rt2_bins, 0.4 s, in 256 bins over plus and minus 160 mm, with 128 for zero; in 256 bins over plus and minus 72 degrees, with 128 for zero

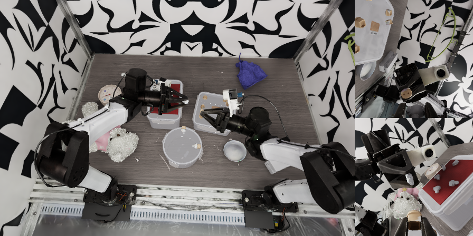R 269 -45 201, 35 94 -3, 71 -28 -65, 12. L 305 33 221, 9 -97 -21, 28 -18 94, 20. Camera -99 29 843, 47 3 -88, 5 -100 -1

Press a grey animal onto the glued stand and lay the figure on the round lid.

0 134 136 128 128 127 130 255 129 128 127 129 128 129 255
